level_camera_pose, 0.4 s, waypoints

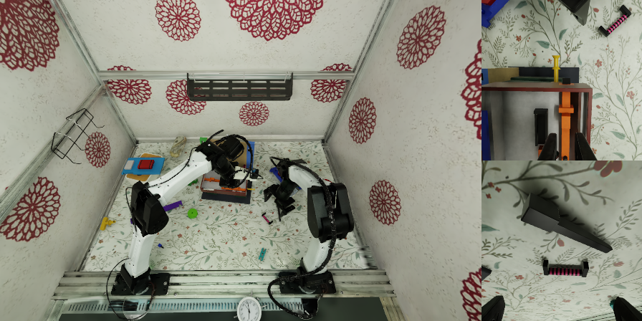R 143 812 409, -28 94 -17, 60 3 -80, 88. L -19 706 466, 34 93 12, -12 16 -98, 15. Camera 879, 0 77 64, 100 0 0
R536703352472594483560503420088 L495676367534593512488516402015

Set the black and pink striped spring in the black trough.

R535704351473594481560501420089 L495676367534593512488516402014
